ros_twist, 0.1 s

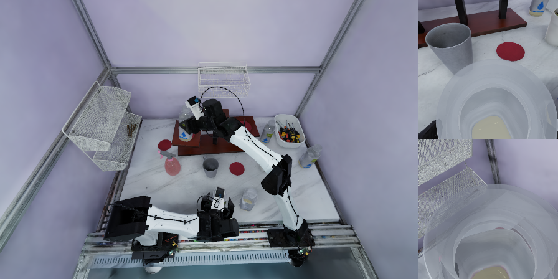R 442 162 308, 48 78 -39, 77 -59 -24, 62. L 151 17 111, 86 -22 -46, -26 -97 -2, 91. Camera -117 74 883, 62 -2 -79, -3 -100 1

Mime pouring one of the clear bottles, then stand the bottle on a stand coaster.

right_twist: {linear: {x: 0.068, y: 0.025, z: -0.016}, angular: {x: -0.20, y: -0.56, z: 0.11}}
right_gripper: {position: 0.022}
left_twist: {linear: {x: 0.004, y: 0.002, z: 0.002}, angular: {x: 0.00, y: 0.00, z: 0.00}}
left_gripper: {position: 0.092}
